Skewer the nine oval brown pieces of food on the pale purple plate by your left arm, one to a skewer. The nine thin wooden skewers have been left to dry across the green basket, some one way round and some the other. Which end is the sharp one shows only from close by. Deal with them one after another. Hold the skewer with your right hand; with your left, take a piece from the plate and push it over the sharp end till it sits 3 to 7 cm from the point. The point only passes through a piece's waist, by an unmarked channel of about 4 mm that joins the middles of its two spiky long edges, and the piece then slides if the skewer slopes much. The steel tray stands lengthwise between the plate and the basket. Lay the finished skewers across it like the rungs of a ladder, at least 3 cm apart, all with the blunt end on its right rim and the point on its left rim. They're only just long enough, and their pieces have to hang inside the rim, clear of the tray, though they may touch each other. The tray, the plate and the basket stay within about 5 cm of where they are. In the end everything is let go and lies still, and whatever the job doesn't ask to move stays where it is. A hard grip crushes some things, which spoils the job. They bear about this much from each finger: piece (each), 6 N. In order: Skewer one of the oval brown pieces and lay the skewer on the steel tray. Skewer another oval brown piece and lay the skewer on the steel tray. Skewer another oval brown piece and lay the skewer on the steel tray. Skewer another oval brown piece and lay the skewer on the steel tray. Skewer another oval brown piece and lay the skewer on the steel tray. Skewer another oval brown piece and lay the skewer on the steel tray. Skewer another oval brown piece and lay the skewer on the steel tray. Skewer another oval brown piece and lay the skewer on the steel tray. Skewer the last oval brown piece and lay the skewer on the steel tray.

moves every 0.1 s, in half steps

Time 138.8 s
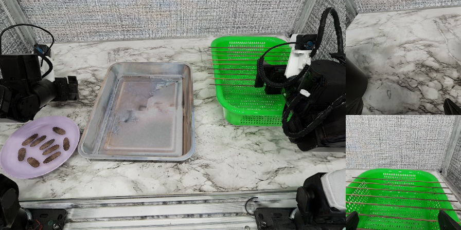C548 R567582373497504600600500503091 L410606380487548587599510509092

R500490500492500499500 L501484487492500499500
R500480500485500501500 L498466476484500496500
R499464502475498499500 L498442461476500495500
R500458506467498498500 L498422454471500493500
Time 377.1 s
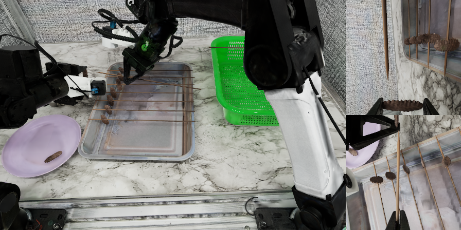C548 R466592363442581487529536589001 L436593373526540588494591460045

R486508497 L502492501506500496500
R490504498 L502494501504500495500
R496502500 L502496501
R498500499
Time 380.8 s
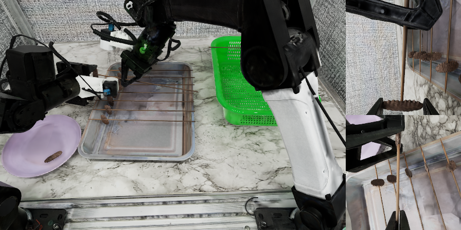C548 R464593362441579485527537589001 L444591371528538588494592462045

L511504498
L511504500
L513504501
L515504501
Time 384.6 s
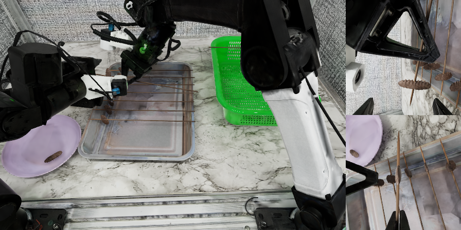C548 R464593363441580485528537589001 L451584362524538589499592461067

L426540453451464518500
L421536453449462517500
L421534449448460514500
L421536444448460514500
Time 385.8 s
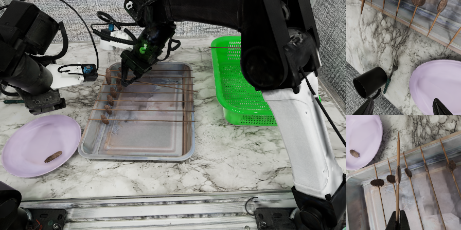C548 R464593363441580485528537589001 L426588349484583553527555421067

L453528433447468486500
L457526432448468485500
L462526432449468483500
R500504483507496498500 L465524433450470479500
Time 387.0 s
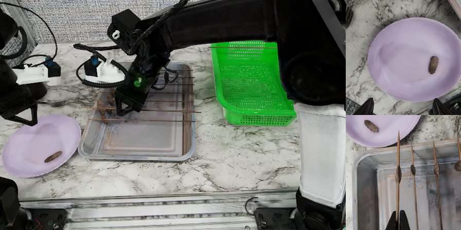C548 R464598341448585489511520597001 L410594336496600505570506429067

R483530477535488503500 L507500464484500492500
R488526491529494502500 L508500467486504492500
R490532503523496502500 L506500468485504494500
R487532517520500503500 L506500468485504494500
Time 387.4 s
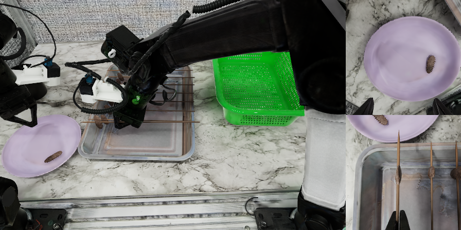C548 R463604334448585494504509599001 L410594335498600502571503429067

R492536516516502502500 L504500474487502495500
R493530512515502501500 L503500480491502496500
R491526514512502502500 L501500487494502498500
R492526516510502502500 L500500494
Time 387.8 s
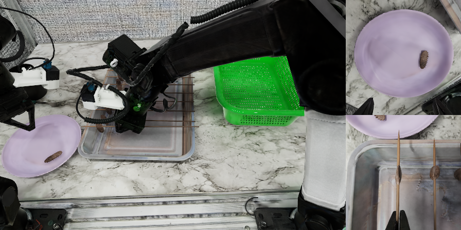C548 R463607334448585497503506600001 L411594332500600498570498428067

R494528517508502501500
R496532516507502498500
R497536514505502498500
R499540513505502498500
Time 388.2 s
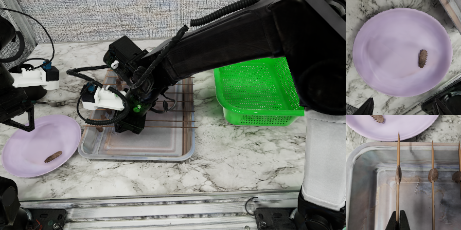C548 R462608334446584498503504600001 L411594331500600497570498428067

R500544511504504495500
R500542511504504495500
R499536513504504495500
R500534511502504494500
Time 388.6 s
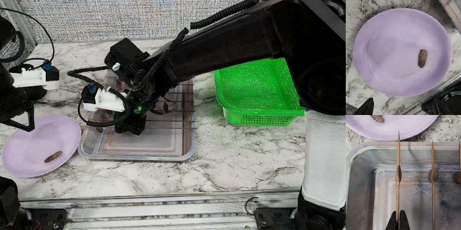C548 R462608335445584498502503600001 L411594331500600497570498428067

R503536510502504494500
R503536510503504493500
R503536510503504493500
R501532509502502494500
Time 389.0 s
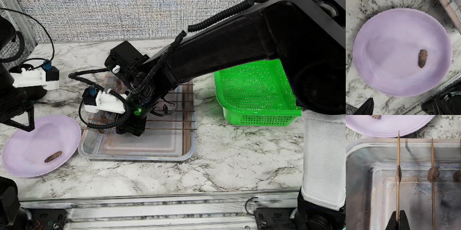C548 R462611335446584499503503600001 L411594331500600497570498428067

R502522505
R501508503
hold
R497496501
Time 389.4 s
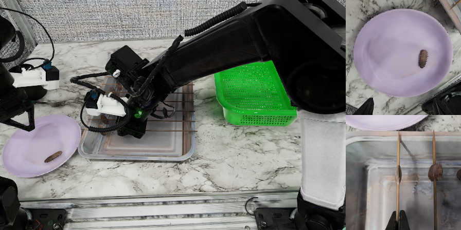C548 R462613336448585500504502600001 L411594332500600497570498428067

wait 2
R500500500
R500502500
R500502500500500500525
R500504500498500499525
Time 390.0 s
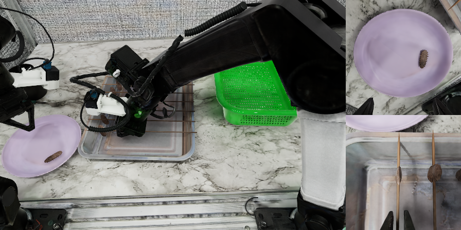C548 R462613336447585500504502600018 L411594332500600498570498428067

R501504498498500499516
hold
hold
hold
R498478499502500505500 L500502500499496502490
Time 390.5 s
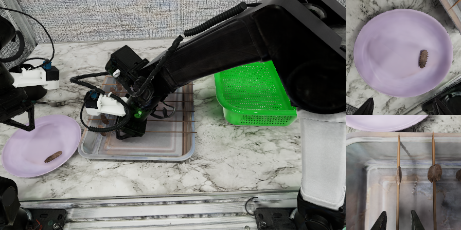C548 R462613336447585500504502600026 L411594332500600498570498428065

R497452501505500510500 L501502498499494502490
R499422504509502516500 L501504498499490502494
R500394506510506523500 L503504497499488502500
R501382509512506526500 L503506497499488502500
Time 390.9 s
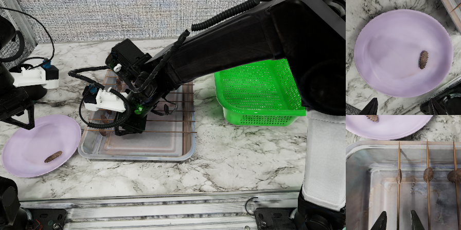C548 R462609336445583502504500600026 L411594332500600498572498431058

R523394524507522520500 L504508495499484502500
R546418537503538514500 L503510493499482502500
R546448532499534508500 L504510491497486501500
R557458543498542506500 L507514488497482501500
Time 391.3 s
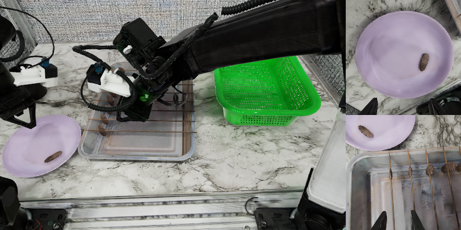C548 R466597339439579511515498599026 L411594332500600499578499437058

R563458549496548505500 L508516486497478501500
R576458554494556504500 L508518484497472501500
R582450561494562504500 L508516484497468501500
R583454557494564504500 L508514486499466502500
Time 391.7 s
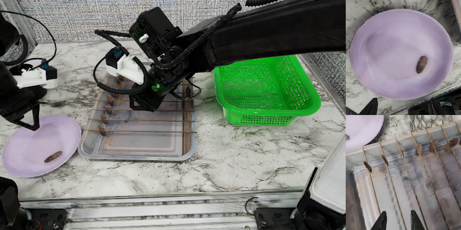C548 R475593346443579524539500592026 L412596331500600497585498447058

R586460554492564503500 L509514486499466502500
R589468553492564503500 L510514485499466502500
R591468554492564503500 L508514484499466502500
R592470552492564503500 L508516484499466502500
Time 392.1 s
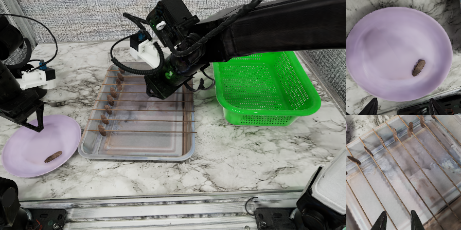C548 R486590354451580535563504577026 L413597330500600497592499461058

R592468552492564505500 L508516486499466502500
R592468550493564506500 L508516486499466502500
R592466550493564506500 L508514486499466502500
R590462549495564507500 L508514486499464502500
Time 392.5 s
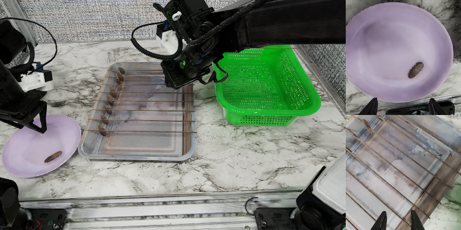C548 R498590361463582543583508556026 L414599330500600497597499476058

R590458551496564509500 L510514485499464502500
R586450554500564511500 L508516484499466502500
R586444556502564511500 L508516484499466502500
R586444556502564511500 L508516486499466502500
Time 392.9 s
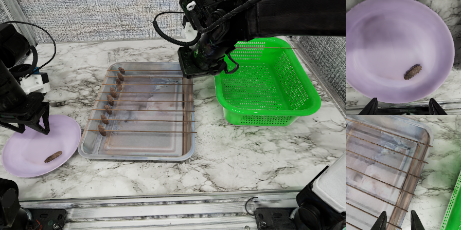C548 R510588369475584549595512529026 L415600329500600496600500492058

R586448554502564511500 L509514486499464502500
R587458552503564510500 L508516486499464502500
R588468550501564509500 L508516484500464500500
R587476548501564509500 L508516484500466500500
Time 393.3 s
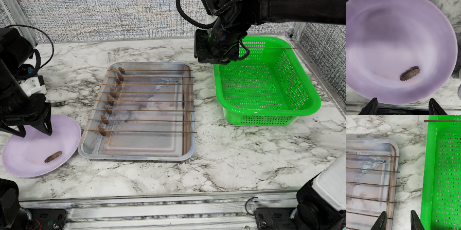C548 R521584376486583554599517501026 L416602328500600496600500509058

R586480550501564509500 L510516485500466500500
R587480548502564507500 L510516485500466500500
R586478550503564508500 L510516485500466500500
R587480548503564508495 L510516485500466500500
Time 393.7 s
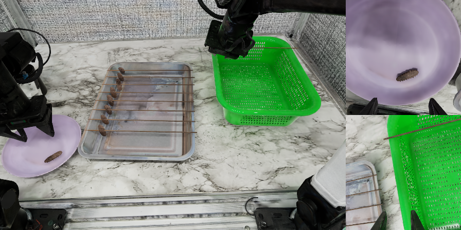C548 R532583384498583555594520473025 L417604327501600497597500525058

R587482546504564506495 L510518485500466500500
R588486544504566506494 L510518485497466501500
R586488543507566505500 L508520484497464501500
R587490541507566505500 L508520486497464501500
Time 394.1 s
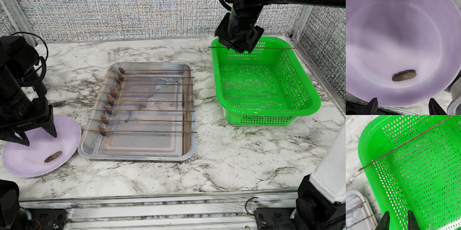C548 R543584391511584554582523447019 L418606326501600497592501540058

R588490540507566505500 L508522484498464499500
R588490540509566504500 L508522486498466499500
R586492537510566502500 L508522486500468500500
R586498533508566501500 L508524486499470502500
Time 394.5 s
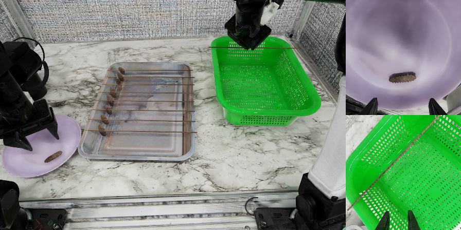C548 R553586398523583550563527427019 L419608325501600497584501554058

R586500533508566501500 L507526488499474502500
R587502531509566499500 L504528489499478502500
R586504528510568497500 L502532490500480500500
R584506526508568497500 L502532490497484501500
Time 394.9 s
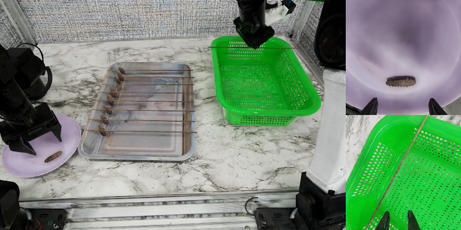C548 R562589404535583544538530413019 L419611325502600498578500563058

R581504522508564497500 L502530490497488501500
R569500511507550494500 L501522492497492501500
R563496503505544493500 L500520489
R556494500503540493500 L501520487
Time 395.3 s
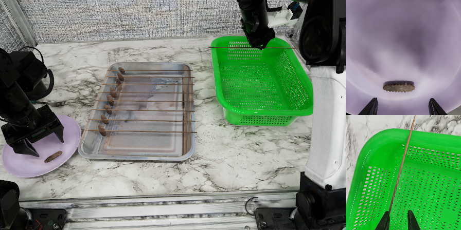C548 R569592409544582537518533407019 L420614326502600499576499565058

R554492505505538493500 L501520485
R553496501503534493500 L500520483
R546496492499526491500 L499516485
R541492492499524491500 L499516485
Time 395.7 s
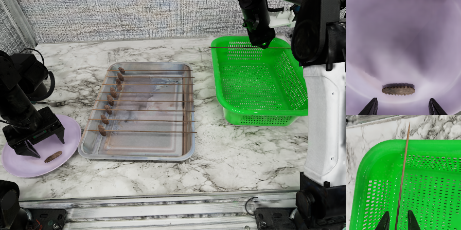C548 R573593411548581533506535406019 L420615326502600499575499566058

R541490494499522491500 L499516485
R542490497501522492500 L500518483
R544494495499524491500 L500520483
R543496493499522491500 L500518483
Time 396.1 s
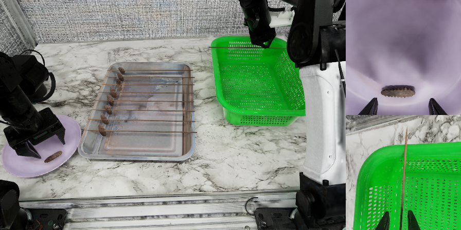C548 R575593413550581531499536407019 L420616326502600499575499566058

R537492493499518491500 L499516485
R531490486497514490500 L499512485
R528486487497510490500 L500512483
R528486489499508491500 L500512483
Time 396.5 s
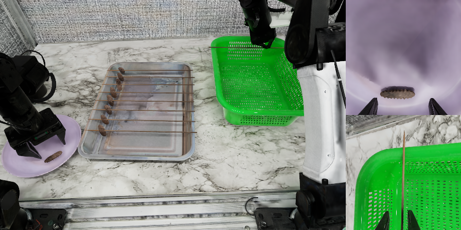C548 R576594412551581529496536407019 L420616326502600499575499566058

R528488489497508490500 L500512483
R524488492498506493500 L501510485
R517490494500504496500 L501504492
R508496497 L501502496
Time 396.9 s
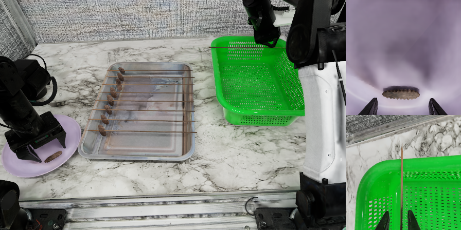C548 R579592412555579527494535407019 L420617324502600497575501566058

hold
hold
hold
hold
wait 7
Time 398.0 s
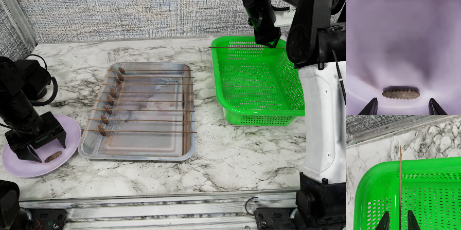C548 R580593411555579526494535406019 L420617324502600497575501566058

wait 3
R500508504 L498506495
R503518508 L497514492
R502526511 L497518492
R503528514 L497516501
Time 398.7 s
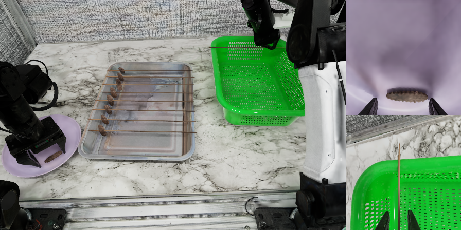C548 R580594412555579526494535407019 L420620321502600494575503566058

R503532516 L498512510
R503540514 L498512512506500500500
R505538510 L498510510
R504538506 L498506510
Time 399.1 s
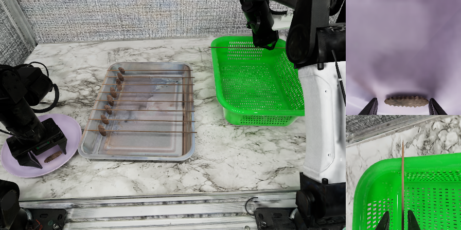C548 R580595413555579528494537407019 L420621322502600495575502566058

R505532504494500500500 L499506508504500500492
R505526504 L499506508504500500492
R505526504 L497506507
R505522504 L497506503
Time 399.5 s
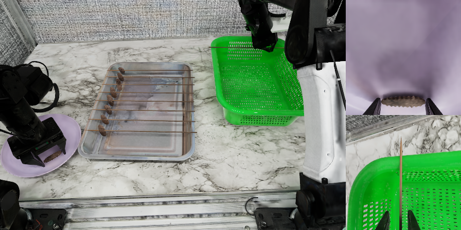C548 R580597413555579527494536407019 L420621322502600496575501566050

R505516504 L497504503
R502504505 L497504503
R502494505502500501495 L497504503502502501493
R499492504502500501495 L497504503502502501493
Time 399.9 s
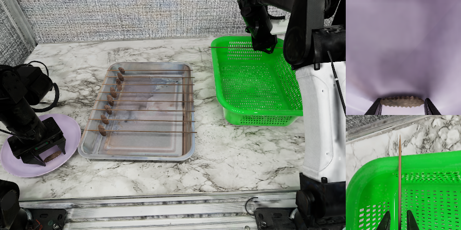C548 R580599414555579526494535407015 L420621323503600496575500566046

R499498502500500500492 L497504501
R498502499500500500494 L496504499
R499504497498500499495 L496504499
R499504497498500499495 L496504499
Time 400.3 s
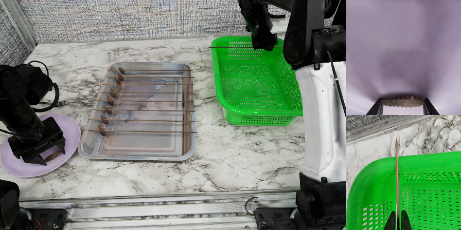C548 R580599414555579527494536407003 L420621323503600497575500566045

R499504497498500499495 L496504499
R500504496 L496504499
R500504496 L496504499
R500504496 L496504499
R500500494497500501506 L496500499
R499496491 L496494499
R498484489 L496484499
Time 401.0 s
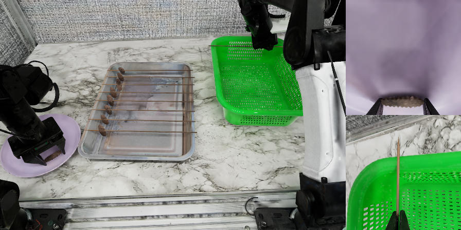C548 R580599414555579527494536407001 L420621323503600497575500566045

R499474485 L496472500
R498468482 L496466499
R497462486 L497460503
R497462490 L498466510
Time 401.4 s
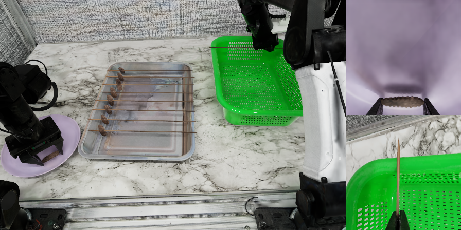C548 R580599412555580524494533406001 L420619321502600495575502566045

R498462495 L498472510
R496462499508500501500 L499480508
R497462501508500501500 L498482510
R497462501508500501500 L498482512
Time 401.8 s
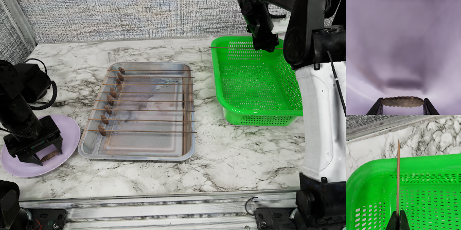C548 R581599412556580523494531405001 L420618321502600494575502566045

R497462501508500501500 L499482513
R497464503510500502500 L498484510
R497466503510500502500 L500490506
R499472504508500501500 L499496502
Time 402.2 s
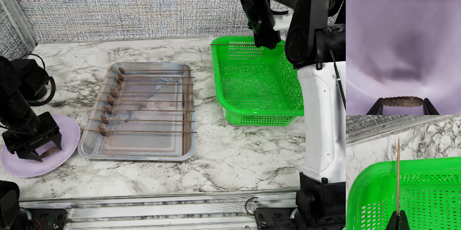C548 R581595411555579525494534406001 L420616323502600497576501566045

R499488504
R499502504
R499508504
R499508502
R499508502
R499510502
R499510502
R500510500
R500510500
R500510500
R500508500
R500508500
R500508500
R500508500
R500508500
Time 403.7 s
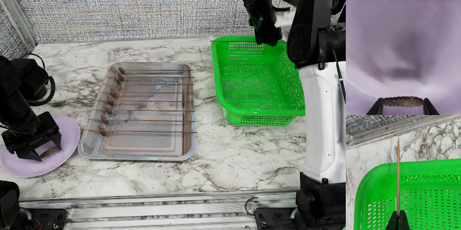C548 R581593412555579526494535407001 L420616323502600497576501566045

R500508500
R500506500
hold
hold
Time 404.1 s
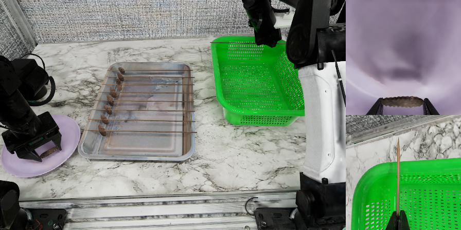C548 R581594412555579526494534406001 L420616323502600496576501566045

hold
R497476484 L500478504499504502500
R497454469500498500500 L500454506499508502500
R487436450498488499500 L501448509496520505500
R474416434496480500500 L501454503491530507500
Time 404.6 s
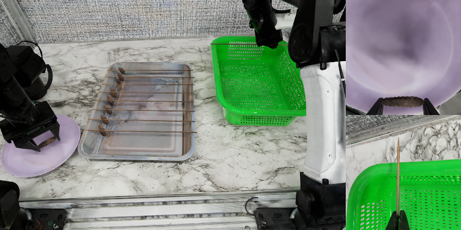C548 R581594409555580524494533406001 L420610326502600500577499564045

R467406440499476502500 L501472492488532508500
R452420452499464502500 L500478494486538510500
R443452453492454499500 L500478500487546512500
R434476454486446497500 L502478507488552515500
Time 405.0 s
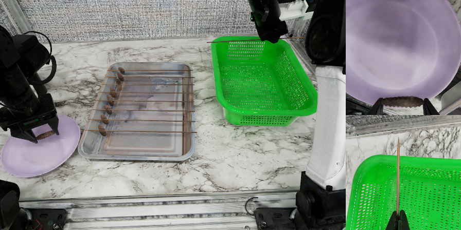C548 R574584400551581530510529405001 L420605329496600496587505548045

R428478464488442498500 L502480511490556515500
R428472469492440499500 L500484511490556515500
R430466469494440498500 L498484512490556515500
R431464467494440498500 L499484513492558516500
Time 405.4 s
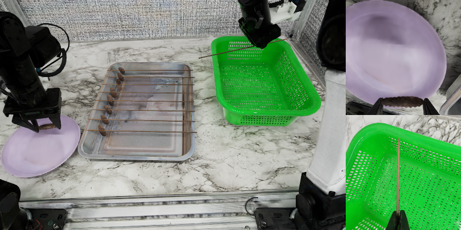C548 R565585395543583535533521408001 L421603333490599496596511527045

R428466469493438495500 L499484515494558517500
R429470467493438495500 L501484515494558517500
R430474465494438493500 L498484516495558518500
R430474465496438494500 L499484519495558518500
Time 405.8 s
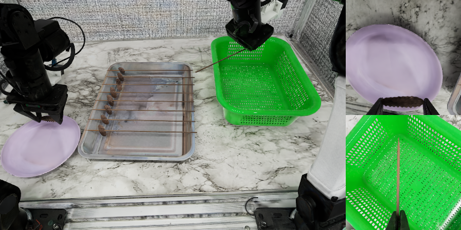C548 R553583389533585541561514422001 L421600337481598500598519497045

R427472466498438495500 L499484519497558518500
R427472468500438496500 L500486522499558519500
R427474468500440496500 L502486524501558520500
R424478469501438496500 L502486529506556519500
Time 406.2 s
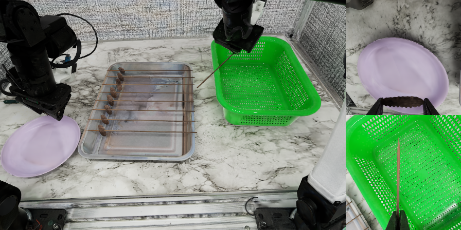C548 R542582384523586546581509442001 L421598340474596506592526472045

R423480471503438499500 L504484536508556518500
R421480470504438500500 L507484539511556517500
R421480472506438502500 L509484540514556518500
R417480475506438502500 L510482540517556517500
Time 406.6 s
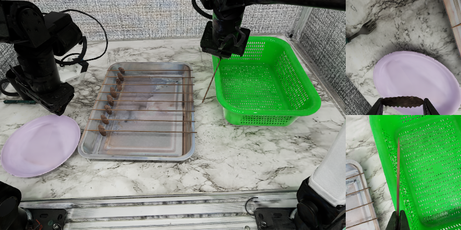C548 R531583379511587549594506468001 L422596345469594517579535450045

R417480475507438505500 L509482540520556516500
R415482476509436505500 L507486537521554517500
R415484476508436507500 L508490535521554517500
R412482477509436510500 L513490539524554516500
